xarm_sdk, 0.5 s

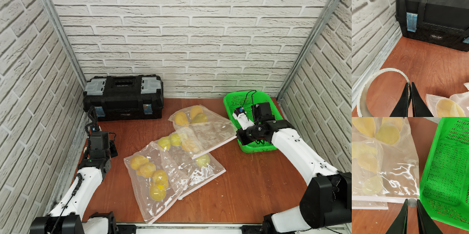R 362 -230 161, 46 20 -86, 44 -90 3, 16. L 318 368 134, 69 32 -65, 40 -92 -2, 5. Camera -126 51 887, 63 0 -77, 1 -100 0
right.set_servo_cartesian([362.2, -230.0, 161.1, 178.1, -30.2, 26.8])
right.set_gripper_position(153)
left.set_servo_cartesian([318.3, 368.3, 134.0, -178.5, -49.7, 22.5])
left.set_gripper_position(48)

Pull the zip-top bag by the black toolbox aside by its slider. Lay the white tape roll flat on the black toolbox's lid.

right.set_servo_cartesian([383.8, -224.6, 185.4, 179.2, -35.5, 12.2])
right.set_gripper_position(1)
left.set_servo_cartesian([385.5, 378.8, 193.7, -180.0, -49.8, 21.4])
left.set_gripper_position(0)
